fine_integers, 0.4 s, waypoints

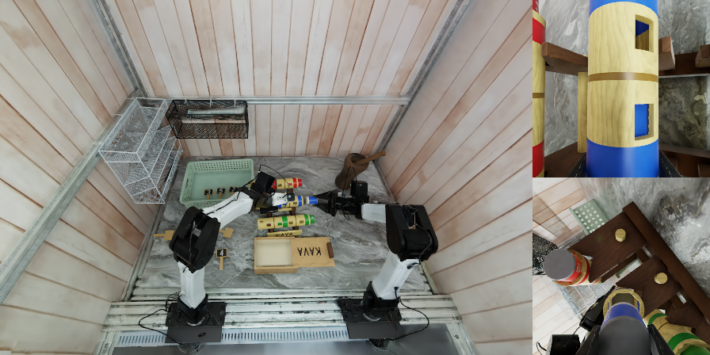R 403 -164 106, 37 87 -32, -58 -5 -81, 35. L 398 14 101, 40 -44 -81, -91 -8 -41, 46. Camera -118 62 904, 63 -1 -77, -2 -100 0
40311,-16435,10556,-16867,8619,986,3463,39783,1408,10146,20729,-21239,9745,4572

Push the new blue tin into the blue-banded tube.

40728,-15643,10156,-16683,8669,1214,2298,39880,1413,10211,20705,-21235,9880,3356
